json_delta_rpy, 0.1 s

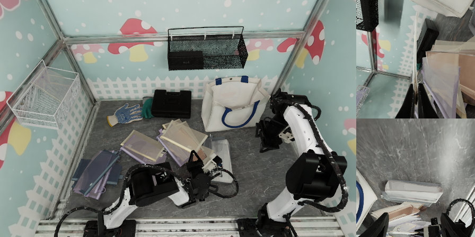R 287 -314 195, 1 16 -99, -100 4 -1, 69. L 287 -38 113, 99 12 -2, 2 -30 -95, 3. Camera -150 27 886, 64 0 -77, -1 -100 -1

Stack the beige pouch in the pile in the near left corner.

{"left": {"position": {"x": -0.4, "y": 0.1, "z": -0.8}, "rotation": {"roll": -0.2, "pitch": 0.1, "yaw": 0.0}, "grip": 0.00}}
